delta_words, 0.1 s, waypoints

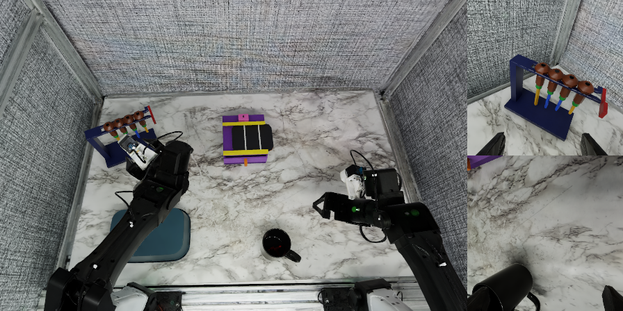R 266 759 207, -38 87 31, 91 42 -6, 93. L -267 685 349, -69 30 65, 64 -16 75, 64. Camera 914, 0 90 44, 100 0 0

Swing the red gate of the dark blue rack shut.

R right 0 tipaway 0 open 1 L left 1 up 6 near 44 tipnear 3 cw 10 tipright 10 open 10
